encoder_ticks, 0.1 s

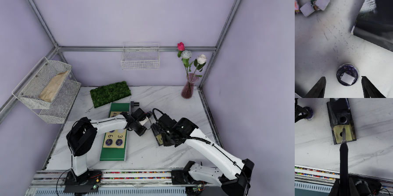R joints 45 63 65 -81 9 34, 152 -185 190, 23 2 -97, 18 -98 2, 13. L joints -48 111 76 -34 0 0, 290 -20 47, 24 -26 -94, -75 -67 0, 57. Camera -126 -59 897, 63 -1 -77, -1 -100 0
2561,2770,2791,1127,2151,2432,13,1501,3312,2909,1663,2044,2048,57

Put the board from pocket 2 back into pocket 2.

2560,2752,2785,1131,2168,2434,0,1495,3321,2891,1673,2046,2053,58
